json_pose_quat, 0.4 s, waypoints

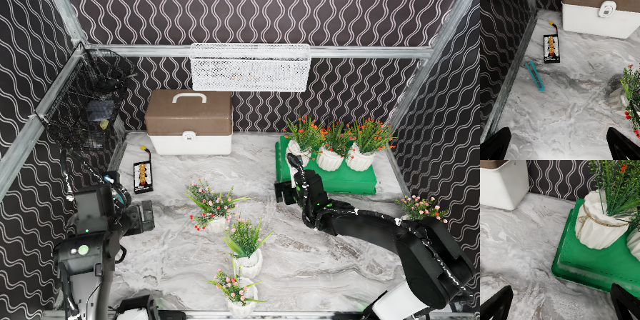R 402 -110 138, 85 16 -51, 23 -97 7, 99. L 215 344 261, 70 13 -71, 18 -98 0, 100. Camera -129 61 894, 63 0 -77, 1 -100 1
{"right": {"position": [0.402, -0.110, 0.138], "rotation": [0.025, -0.861, -0.119, -0.494], "gripper": 0.099}, "left": {"position": [0.215, 0.344, 0.261], "rotation": [0.034, -0.920, -0.084, -0.381], "gripper": 0.100}}

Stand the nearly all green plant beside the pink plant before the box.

{"right": {"position": [0.329, -0.085, 0.113], "rotation": [0.157, -0.788, -0.423, -0.419], "gripper": 0.100}}
